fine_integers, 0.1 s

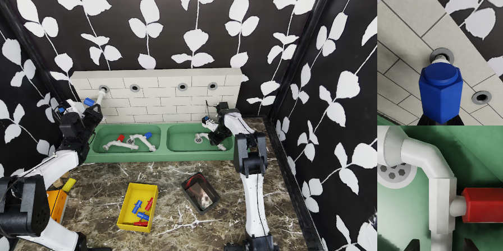R 512 -218 37, 19 18 -97, 67 -74 -1, 44. L 495 303 292, 100 -3 -7, 3 -67 74, 21. Camera -143 -71 889, 67 -1 -74, -1 -100 0
51199,-21829,3731,-28154,-10762,-3660,4357,49495,30335,29231,17975,7727,16486,2078

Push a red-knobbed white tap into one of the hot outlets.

51591,-21603,3355,-28204,-10651,-3784,4388,49503,30338,29210,17985,7724,16489,0
